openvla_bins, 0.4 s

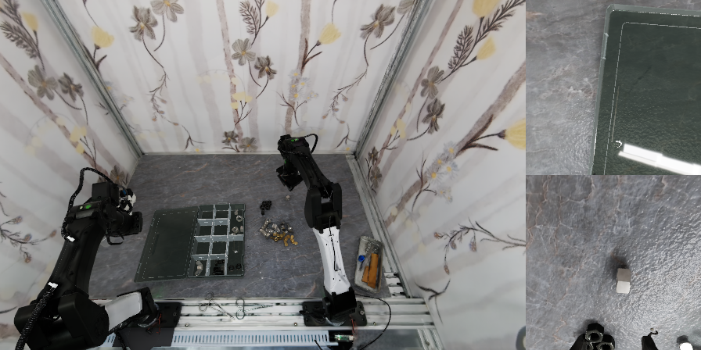R 108 48 985, -1 61 79, 61 63 -48, 31. L -438 182 793, -5 36 93, 99 -13 10, 20. Camera 887, 0 -64 -77

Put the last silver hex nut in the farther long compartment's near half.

130 128 131 128 131 132 83 128 128 128 128 128 128 54
